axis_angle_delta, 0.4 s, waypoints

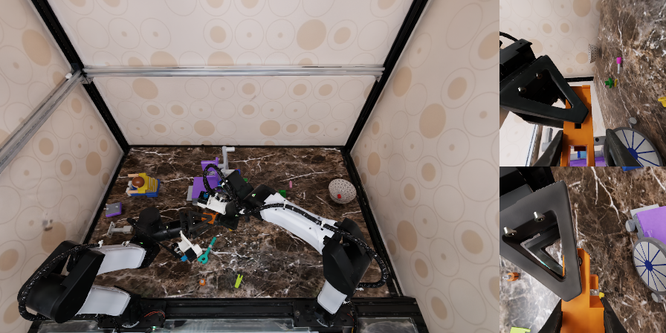R 259 43 164, 12 59 -80, 98 -20 0, 33. L 252 77 155, 30 -95 -11, -2 11 -99, 40. Camera -109 -58 888, 64 -1 -77, 0 -100 1

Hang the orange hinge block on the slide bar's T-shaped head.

right position: 0.0 0.1 0.2; rotation: 0.87 -0.41 0.28 0.6; gripper: 2.7
left position: 0.6 -0.1 0.7; rotation: -0.10 -0.96 0.28 1.8; gripper: 4.1
